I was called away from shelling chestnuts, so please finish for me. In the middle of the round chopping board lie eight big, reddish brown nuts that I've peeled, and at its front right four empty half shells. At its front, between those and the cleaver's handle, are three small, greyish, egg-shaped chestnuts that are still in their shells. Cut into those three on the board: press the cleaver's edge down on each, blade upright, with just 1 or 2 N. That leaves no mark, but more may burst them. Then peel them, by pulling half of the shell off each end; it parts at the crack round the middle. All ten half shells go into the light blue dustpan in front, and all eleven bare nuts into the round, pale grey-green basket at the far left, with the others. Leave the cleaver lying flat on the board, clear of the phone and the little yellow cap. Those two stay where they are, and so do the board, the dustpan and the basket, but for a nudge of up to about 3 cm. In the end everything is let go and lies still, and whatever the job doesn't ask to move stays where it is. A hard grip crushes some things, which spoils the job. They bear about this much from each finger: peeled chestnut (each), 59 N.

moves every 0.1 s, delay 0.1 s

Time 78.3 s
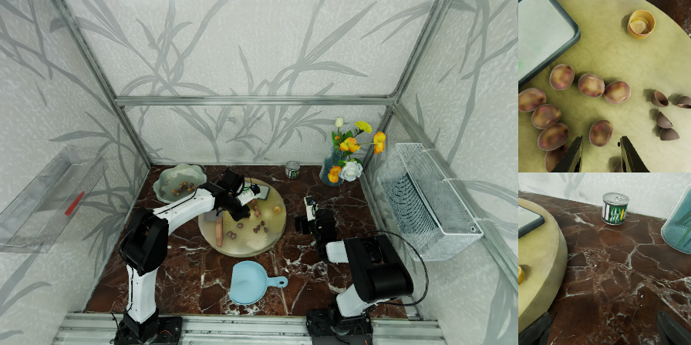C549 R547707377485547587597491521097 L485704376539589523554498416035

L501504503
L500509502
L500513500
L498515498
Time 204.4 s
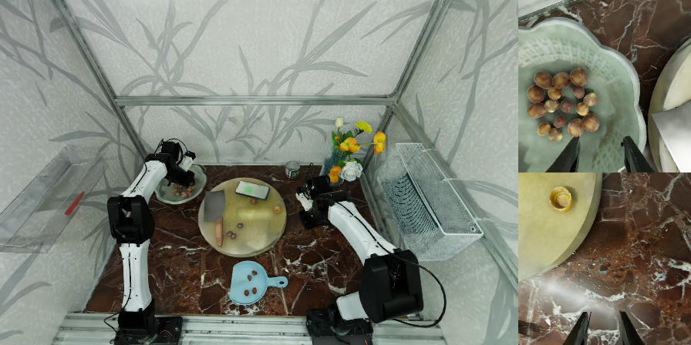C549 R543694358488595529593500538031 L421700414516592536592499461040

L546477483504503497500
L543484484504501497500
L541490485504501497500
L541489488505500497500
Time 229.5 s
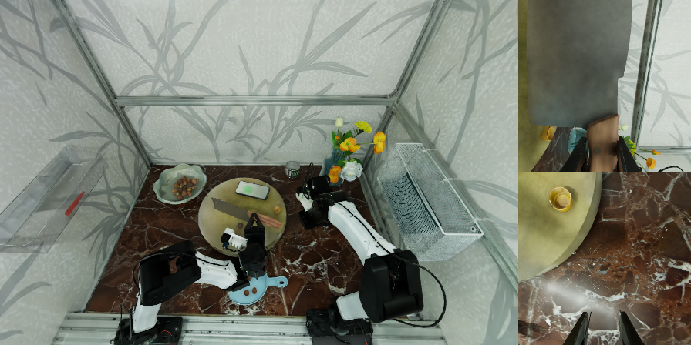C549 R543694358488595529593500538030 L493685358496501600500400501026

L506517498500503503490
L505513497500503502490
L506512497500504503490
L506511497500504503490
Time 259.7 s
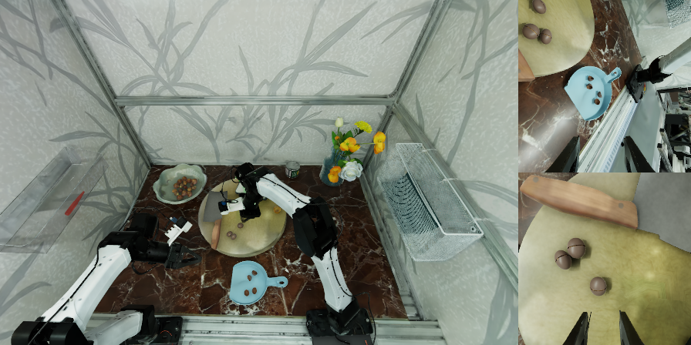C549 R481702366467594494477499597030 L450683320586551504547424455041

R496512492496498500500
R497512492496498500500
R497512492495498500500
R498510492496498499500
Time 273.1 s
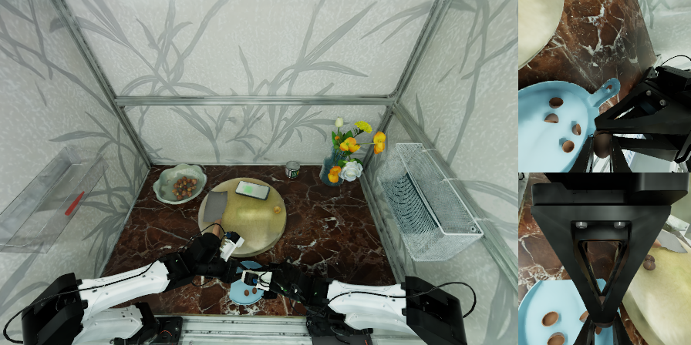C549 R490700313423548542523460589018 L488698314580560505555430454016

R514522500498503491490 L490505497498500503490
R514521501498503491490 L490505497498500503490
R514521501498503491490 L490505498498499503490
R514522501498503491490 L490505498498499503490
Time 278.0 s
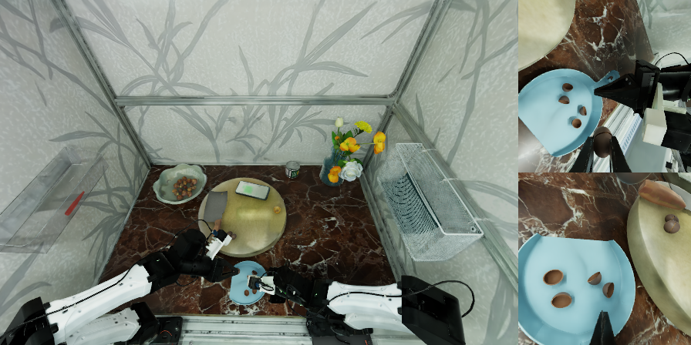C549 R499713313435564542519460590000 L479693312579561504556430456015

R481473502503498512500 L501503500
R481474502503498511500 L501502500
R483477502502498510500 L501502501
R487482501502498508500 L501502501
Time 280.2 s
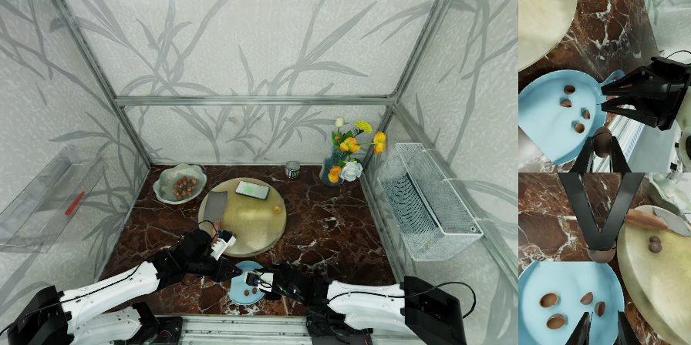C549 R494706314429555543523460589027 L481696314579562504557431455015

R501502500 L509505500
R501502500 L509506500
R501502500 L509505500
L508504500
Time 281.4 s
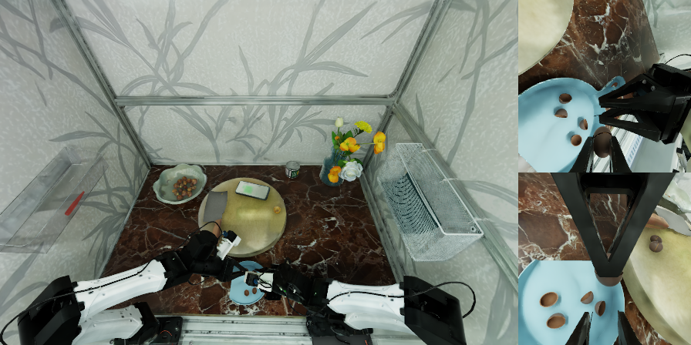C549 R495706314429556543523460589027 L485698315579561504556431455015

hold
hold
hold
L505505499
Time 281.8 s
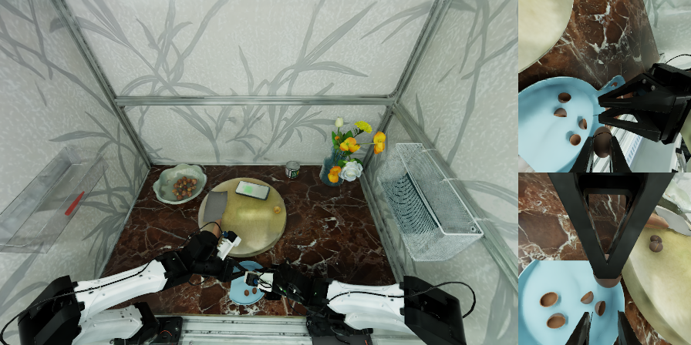C549 R495706314429556543523460589027 L486698314579561504557430456015

L510509499
L509508499
L509507501
L509505502
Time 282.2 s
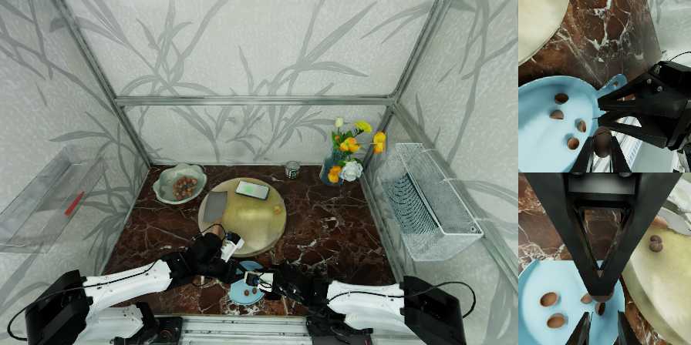C549 R495706314429556543523460589027 L488701314578562503557431456015

L510506501
L507505501
L506503502
L506503503
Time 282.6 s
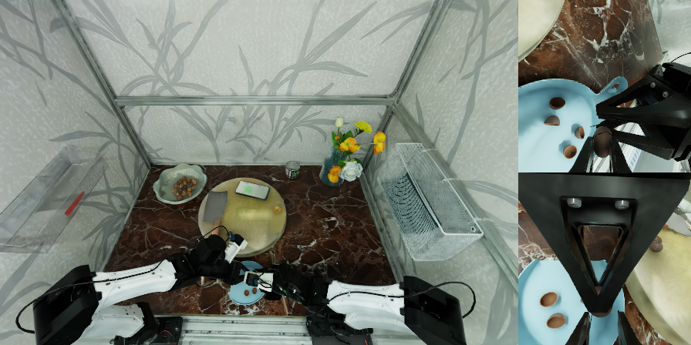C549 R495706314429556543523460589027 L491702314578562504557431456015

L507505502
L508506501
L506503502
L504500502
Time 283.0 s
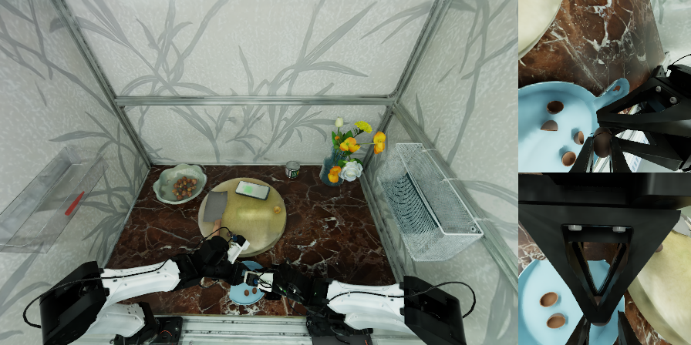C549 R495706314429556543523460589028 L492705313578562504557431456015

L502498502
L502498502
L501499501
hold
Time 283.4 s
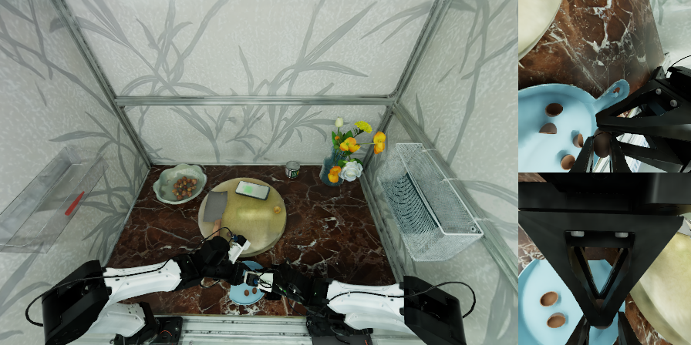C549 R495706314429556543523460589028 L493704314578562504557431456015

hold
hold
hold
R500499500500500500492
R500499500500500500492
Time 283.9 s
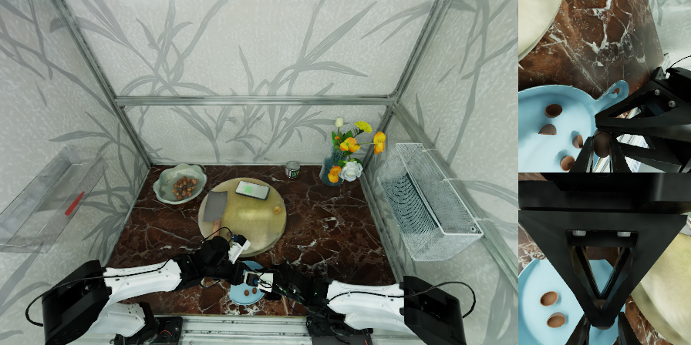C549 R495707314429556543523460589025 L493704314579562504557431456015

R500499500500500500484
R500499500500500501486
R500499500500500501488
R500499500500500501492
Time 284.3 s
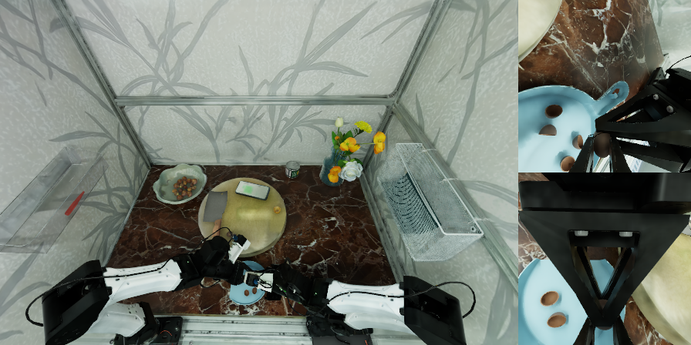C549 R495707314429556543522460589018 L493704314579562505557431455015

R500499500500500500492
R500499500500500500492
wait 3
L495497500
L491493499
L486490499
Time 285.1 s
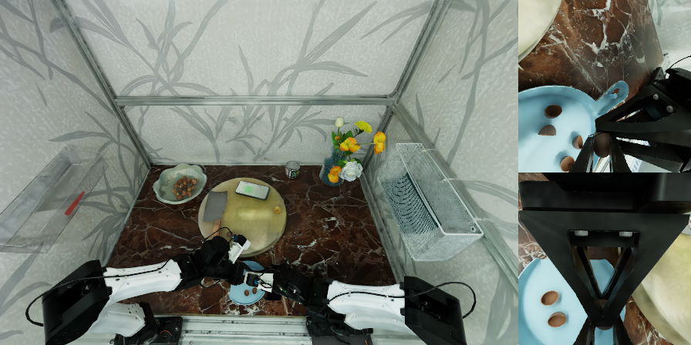C549 R495707314429556543522460589018 L493704314579561504557431455015

L483487498
R501503501 L480487498
R504508500499501496490 L479489497
R507513500499502494490 L478491497
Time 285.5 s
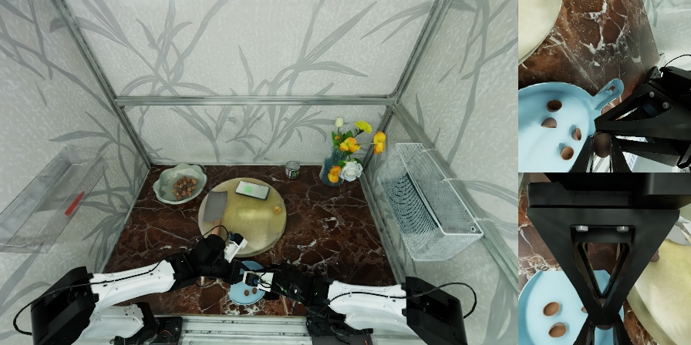C549 R492702313425551542523460589018 L490700314580560504555430455015

R510517500498502493490 L477492497
R512519501498503492490 L480497497498500503490
R514522501498503491490 L483501498498499503490
R517526501497504489490 L485504499498499504490
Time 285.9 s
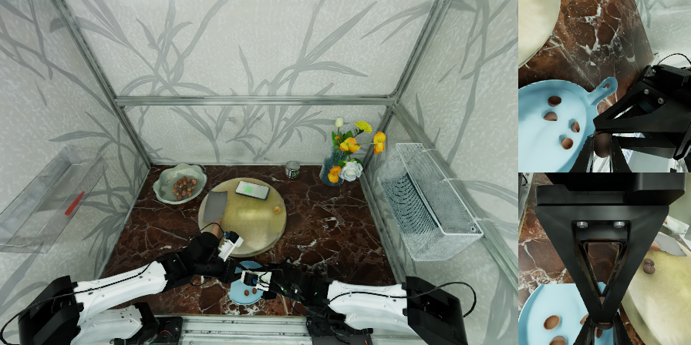C549 R489699313421546541523460589018 L488696313581559504553430453015

R517526502497504489490 L486505499498499504490
R517526502498504489490 L486505499498498504490
R518526503498504489490 L486505500498498504490
R518525503498505489490 L486505500498498504490
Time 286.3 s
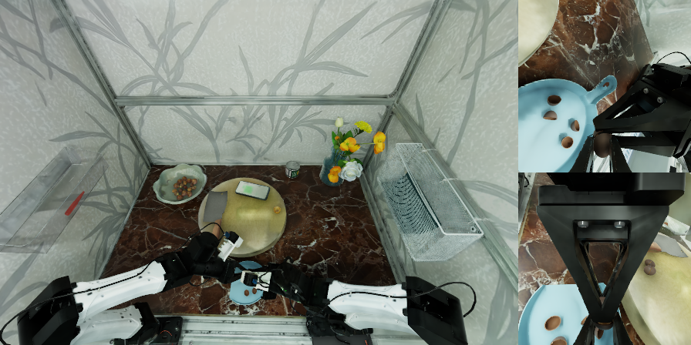C549 R489699313421546540523460589018 L488696313581559503553429453015

R518525503498505489490 L487505500498498504490
R518527503497505489490 L487505500498498504490
R518527503497505489490 L487505500497498504490
R518527503497505489490 L487505500497498504490
R518526503497505489490 L487505500497498504490
R518526503497505489490 L487505500498497504490
R518526503497505489490 L482501500498497504490
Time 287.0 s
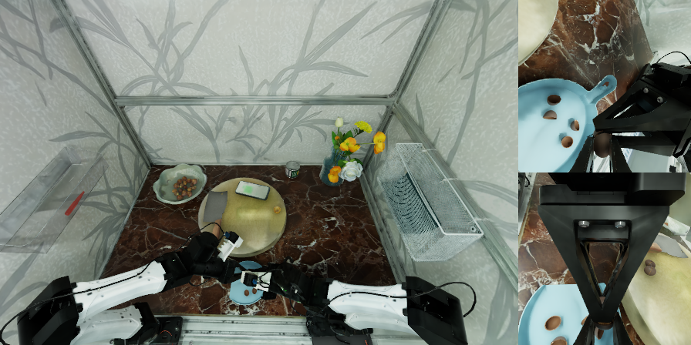C549 R489699313421546540522460589018 L487696313581559503553429453015

R518527503497505489490 L477498500498497504490
R518527503497505489490 L478498500498498504490
R520530503497506487490 L480502500497498505490
R523534503497506486490 L483507500497497506490
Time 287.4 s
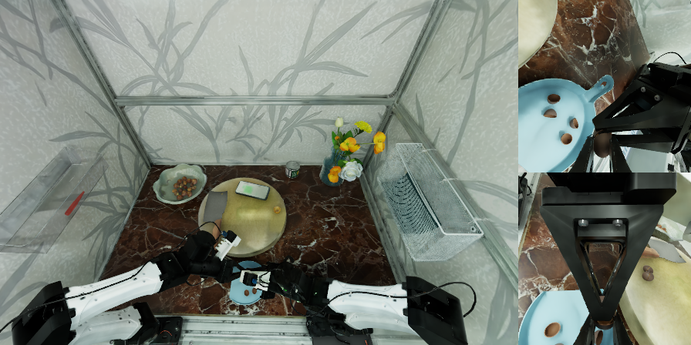C549 R488696313419543540523460589018 L486694313582557503551429452015

R523536504497506485490 L484507501497497506490
R524536504496507485490 L484507501497496506490
R524536504496507485490 L484507502498496505490
R524535504497507485490 L485506502498496505490
R524536504496507485490 L485506502498496505490
R524536504496507485490 L484507501497496506490
R524535505497507485490 L484507501497496506490
R524536505497507485490 L484507501497496506490
R524536504496507485490 L485506502498496505490
R524536504496507485490 L485506502498496505490
R524535505497507485490 L485506502498496505490
R524536505496507485490 L484507502497496505490
R524536505496507485490 L479503501497496506490
R524535504497507485490 L474500501497496506490
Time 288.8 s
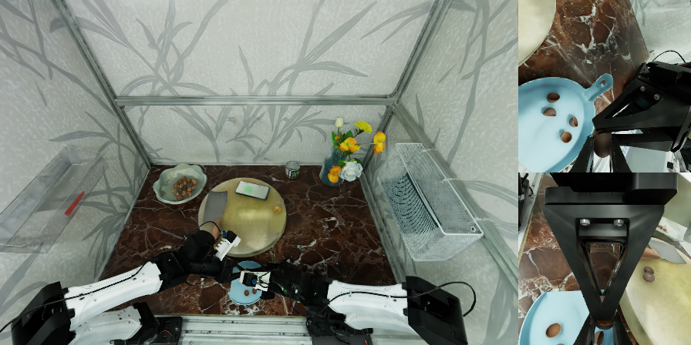C549 R488696312419543539522460589018 L486694312582557502551429452015

R524536504497507485490 L475500501498496505490
R526539505496507484490 L478503501498496506490
R528544505495508482490 L481508501497496507490
R529545505495508481490 L482509502497496507490
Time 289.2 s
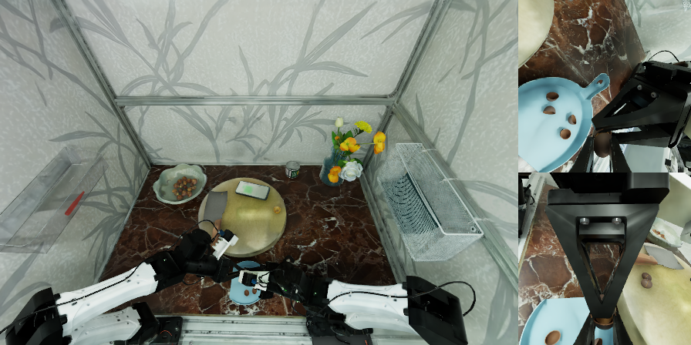C549 R486694312417540539523460589018 L484691312583556502549428451015

R529545505495508481490 L482509502497495507490
R529545505495508481490 L482509502497495507490
R529545505495508481490 L482509502496495507490
R529546505495508481490 L482509502496495507490
R529545505495508481490 L482509502496495507490
R529545506495508482490 L482509502497495507490
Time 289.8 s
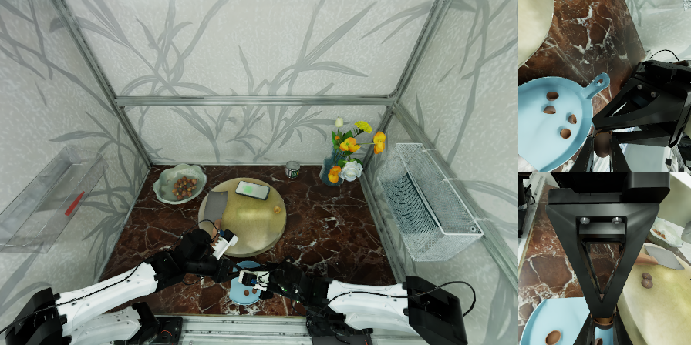C549 R486694312417540539522460589018 L484691312583556501549428451015

R529545506496508482490 L482509502497495507490
R528542505496508483490 L483508503497495506490
R507508502499503496490 L490504501499498503490
R491484503502500507490 L495502500
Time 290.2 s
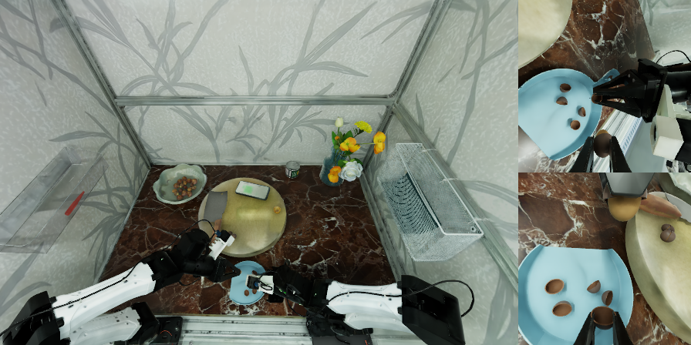C549 R497711313433562542519461590018 L480693313579561503556430456015

R486479502502499510490
R486479502502498510490
R487481502502498509490
R489484501502499507490
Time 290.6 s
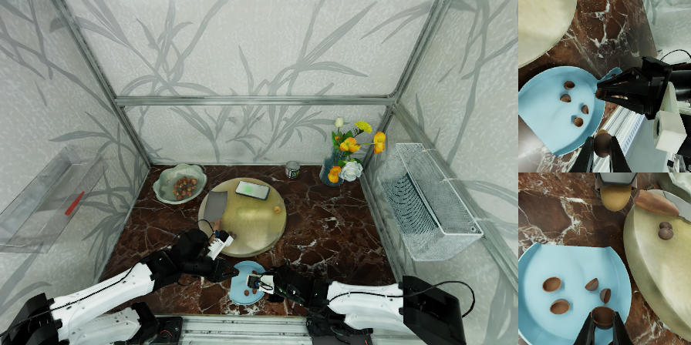C549 R497709313432559543521460589018 L479694312578562503557431456015

R491488501501499505490
R495493500500499503490
R498498500
hold
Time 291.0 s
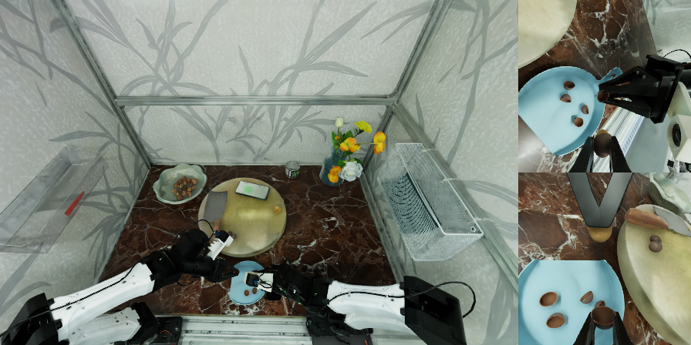C549 R494706314429555543522460589018 L479694312578562503557431456015

R501502499
R501502500
R501502500
R501502500
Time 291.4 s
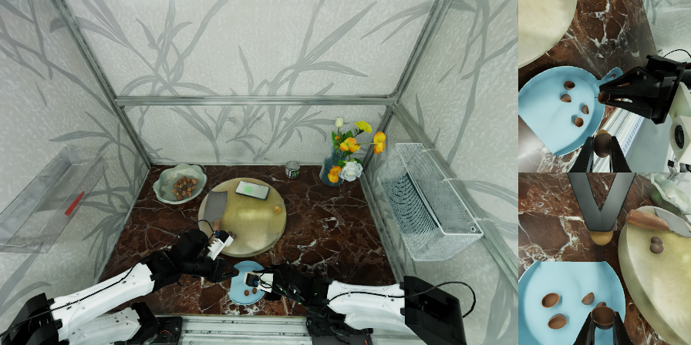C549 R494706314428555543522460589018 L479694312578562503557431455015

R501502500
R501502500
R501502500
R501502500
R501502500
R499508497494496499490
R497514495487491498490
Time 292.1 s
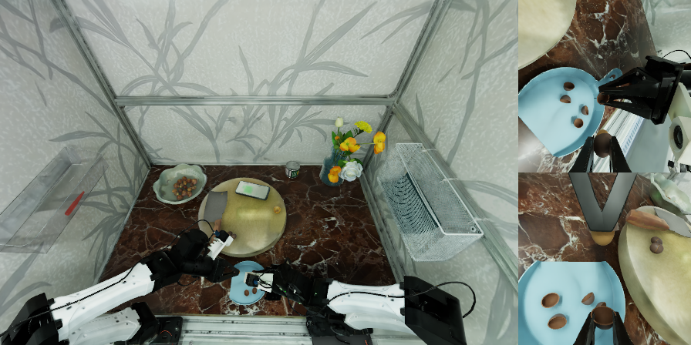C549 R494706314428556542522461589018 L479694313579562503556431455015

R494519492482486498490
R490520486479482499490
R488519481479479500490
R488517479479478501490
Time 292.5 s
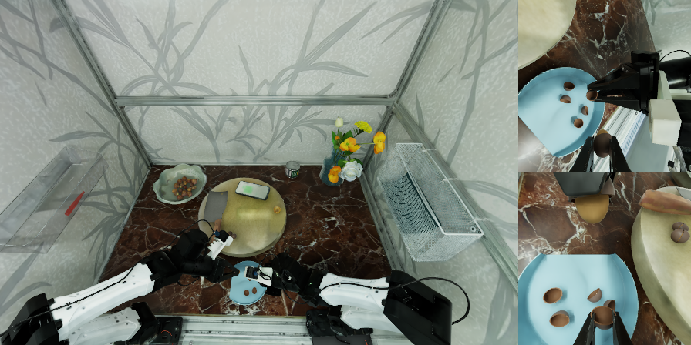C549 R494714314428566524514480597018 L479694313579562503556431455015

R490508482486482502490
R492501484492486503490
R496498486497490503490
R498500490499493501490
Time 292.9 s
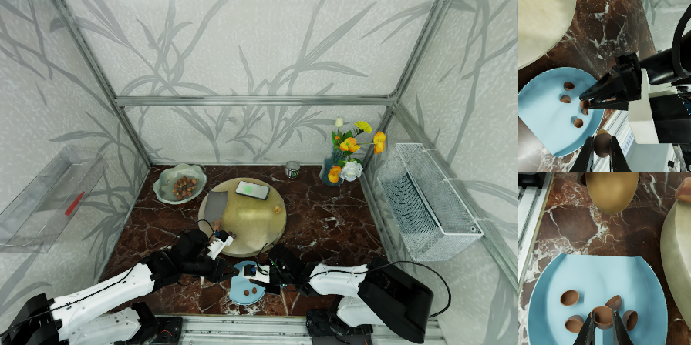C549 R491715312425566508504492600018 L479694313579562503556431455015

R500501493499495500514
R500502494500496500510
R501502496500497500507
R501503497
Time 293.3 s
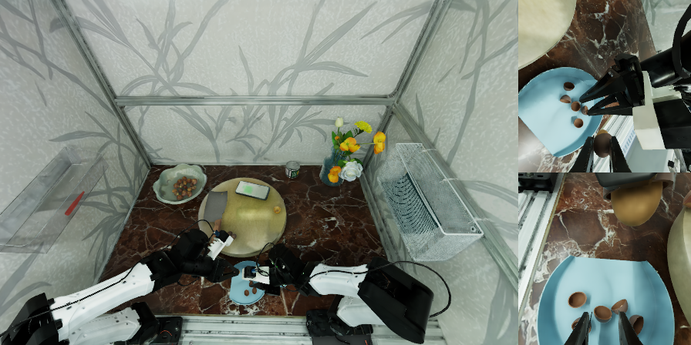C549 R491715310424565505500493600028 L479694313579562503556431455015

R502503498
R502503499
R502502499
R502502499
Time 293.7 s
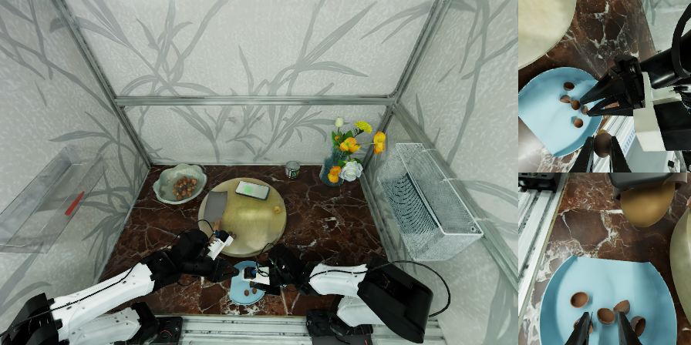C549 R491715310424565504498492600028 L479694313579562503556431455015

R503496502506505502500 L508506500
R504491504512508504500 L514511501
R504490506512509505500 L515511502
R501485510514510506500 L516512502
R501485513513511506500 L515508504
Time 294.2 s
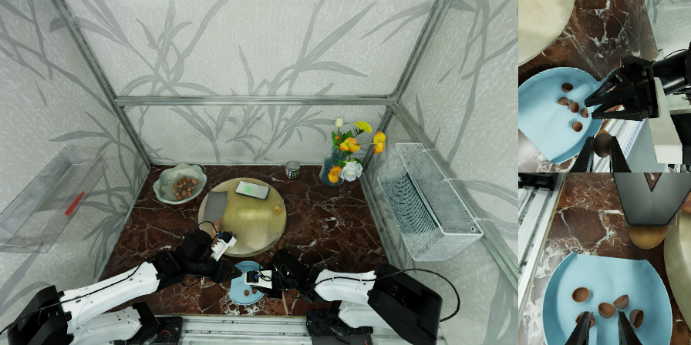C549 R492714310423563511502484599028 L482696313578562502556430456015

R502486511513511506500 L515508503
R502486511511511506500 L513508503
R501489511508509505500 L510506503
R501488511509509506500 L507504503
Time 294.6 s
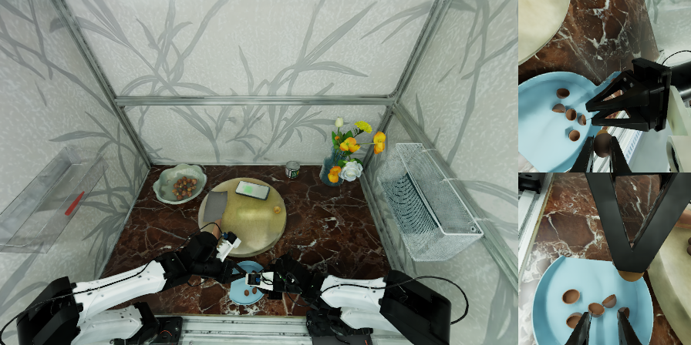C549 R493711311422558524509473596028 L486699313579561502556430456015

R502487510510510506500 L504503502
R502485508512510507500 L503503501
R502483510513511508500 L503503500
R501485511510510507500 L503504500
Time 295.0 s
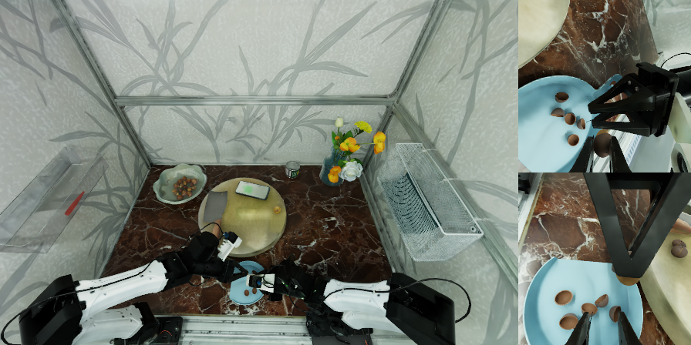C549 R493710312421553532514465592028 L486699314579561503556430455015

R501488510506508506500 L502503500
R500489509504506505500 L501502501
R500491506503505505500
R500492505502504504500
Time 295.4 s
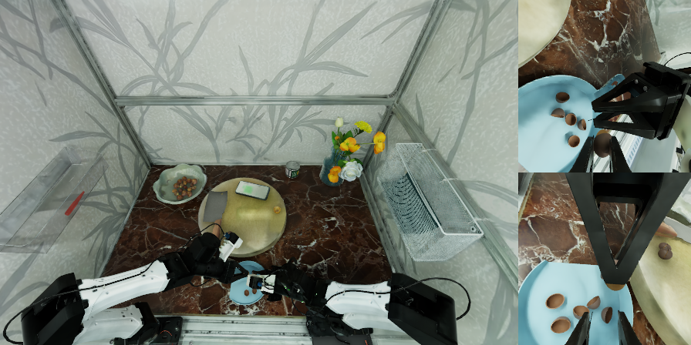C549 R494709313422550537518461590028 L487699314579562504557431456015

R500493504501504504500
R500494503501503503500
R500496502501502503500
hold
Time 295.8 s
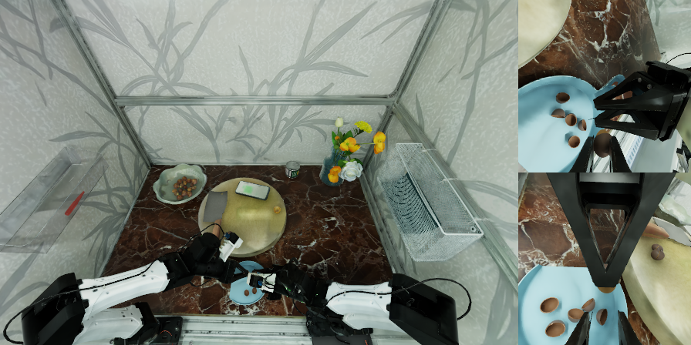C549 R494707314422547540522460589028 L487700314578562504557431456015

hold
hold
hold
hold
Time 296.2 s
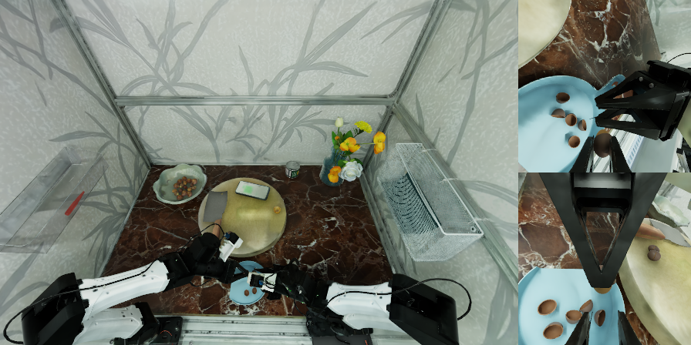C549 R494706314421546541523460589028 L487700314578562504557431456015

hold
L505503501
L509506501
L511507502
L509502503
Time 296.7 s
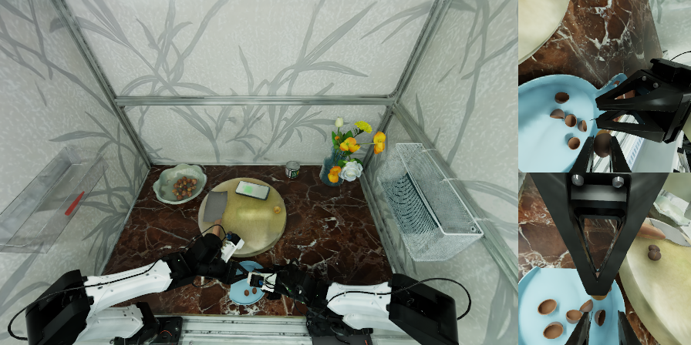C549 R494707314421546541523460589028 L488702313578563502557431456015

L508499505
L509498505502499498490
L509500504
L510501504
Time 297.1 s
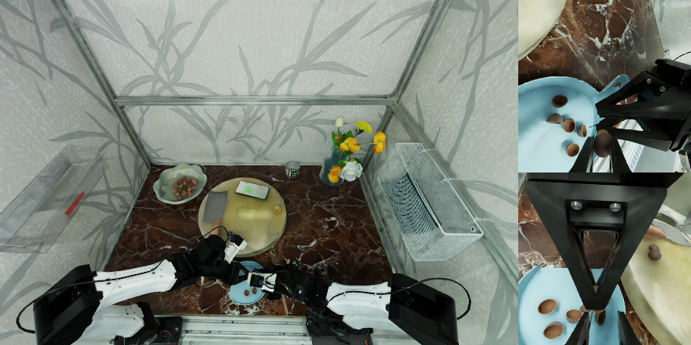C549 R494707314421546541523460589028 L490704313578563502557431456015

L510499505
L508497505
L506495505
L505493504
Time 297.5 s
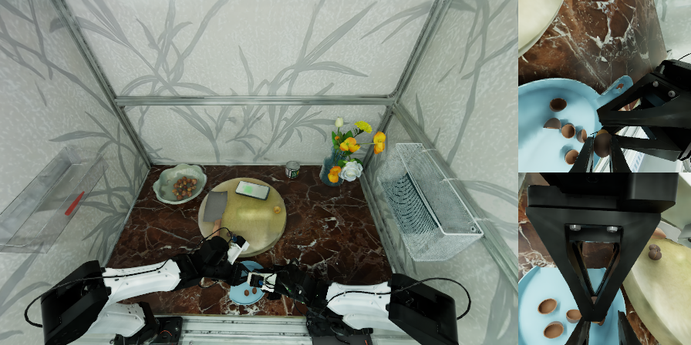C549 R494707314421546541523460589028 L491706313578563503558431456015

L504494504
L504494504
L504494504
L503494504
L503495503
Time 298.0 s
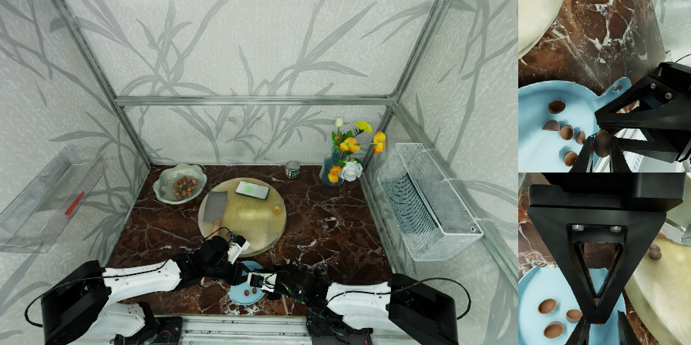C549 R494707314421546541523460589028 L492705314578562503557431456015

L501498501
hold
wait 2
R500500500500500500492
R500499500500500500492
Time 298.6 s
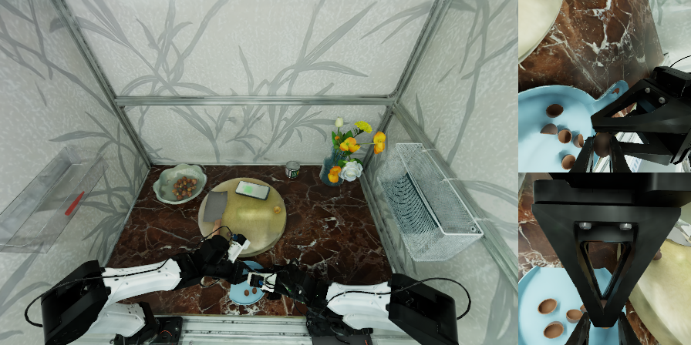C549 R494707314421546541523460589026 L493704314578562504557431455015

R500499500500500500484
R500500500500500500486
R500499500500500500489
R500500500500500499491
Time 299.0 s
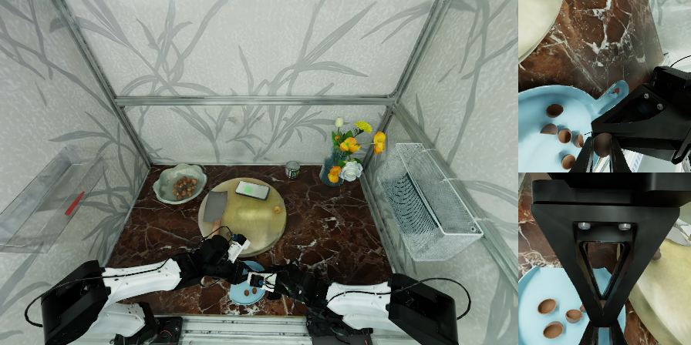C549 R494707314422546541523460589012 L493704314578562504557431455015

R500500500500500500495
R500500500500500500495
R500500500500499500495
hold
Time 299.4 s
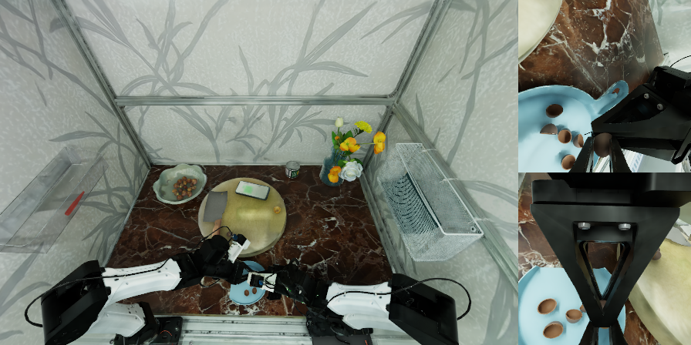C549 R494707314422546541523460589012 L493704314579562504557431455015

hold
hold
hold
hold
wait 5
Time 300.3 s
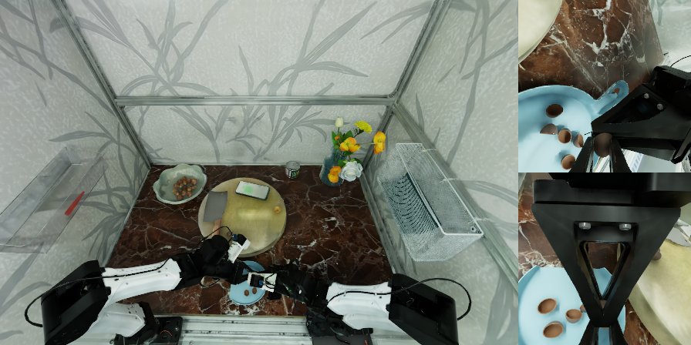C549 R494707314421546541523460589012 L493704314579562504557431455015

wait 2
L495497500
L490494500
L486490499
L483488499
R503504502500503497490 L481489500
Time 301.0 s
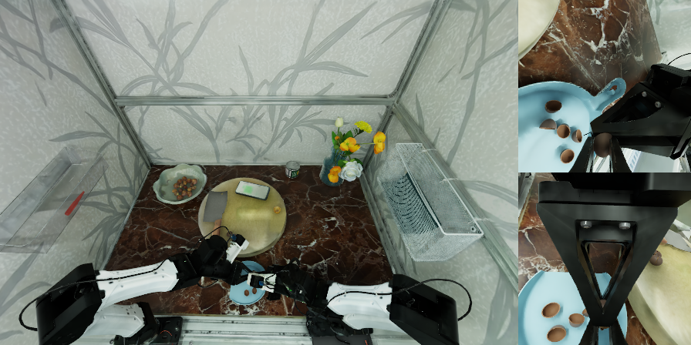C549 R492705313419543539521460589012 L491702313579561503556430455015

R505510502499503495490 L479491500
R509516502498504493490 L478493499
R511520503497504492490 L476494499499499503490
R513523503497504491490 L479499500499498504490
